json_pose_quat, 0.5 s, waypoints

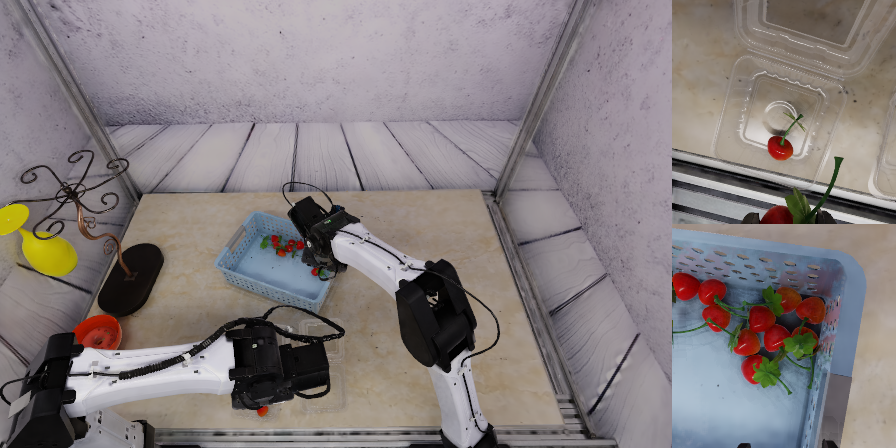R 413 -42 117, 44 2 -90, -21 -97 -12, 28. L 109 75 129, 24 16 -96, 20 -97 -12, 23. Camera -131 -67 874, 66 0 -75, 0 -100 -1
{"right": {"position": [0.413, -0.042, 0.117], "rotation": [0.036, -0.967, 0.115, -0.225], "gripper": 0.028}, "left": {"position": [0.109, 0.075, 0.129], "rotation": [0.070, -0.985, -0.091, -0.126], "gripper": 0.023}}

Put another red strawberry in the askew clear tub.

{"right": {"position": [0.453, 0.023, 0.112], "rotation": [0.098, -0.951, 0.044, -0.290]}, "left": {"position": [0.108, 0.092, 0.138], "rotation": [0.087, -0.978, -0.114, -0.149], "gripper": 0.011}}
